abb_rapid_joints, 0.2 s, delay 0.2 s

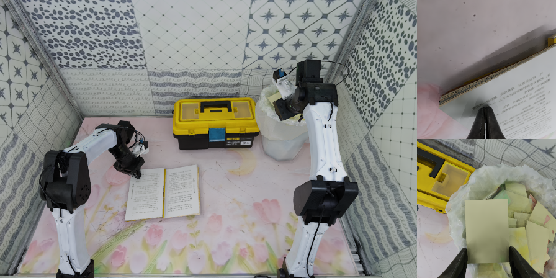R joints -5 113 132 -70 -4 -28, 494 -323 307, 63 2 -77, 34 -91 25, 49. L joints -8 124 96 -65 12 14, 394 219 32, -10 -20 -97, -35 -91 22, 0. Camera -111 -64 884, 63 0 -78, 0 -100 0
T_ROB_R: MoveAbsJ [-4.6,112.8,132.0,-69.8,-3.8,-28.1], vmax, fine, tool0;
T_ROB_R: g_MoveTo 48.6;
T_ROB_L: MoveAbsJ [-8.2,123.9,96.2,-64.9,11.6,14.3], vmax, fine, tool0;
T_ROB_L: g_MoveTo 0.0;

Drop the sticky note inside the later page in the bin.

T_ROB_R: MoveAbsJ [-10.4,112.8,133.8,-61.7,-10.1,-26.2], vmax, fine, tool0;
T_ROB_R: g_MoveTo 38.5;
T_ROB_L: MoveAbsJ [-8.1,125.4,95.4,-65.1,11.5,14.3], vmax, fine, tool0;
